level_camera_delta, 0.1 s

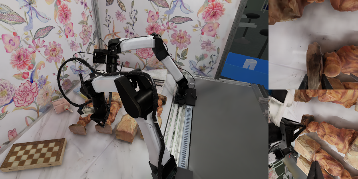R -137 503 681, -6 79 -61, 1 62 79, 2. L -164 601 531, 0 100 1, 19 -1 98, 23. Camera 675, -1 59 80, 100 1 0

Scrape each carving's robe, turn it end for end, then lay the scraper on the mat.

R503514522500506494498 L502502497499500499477
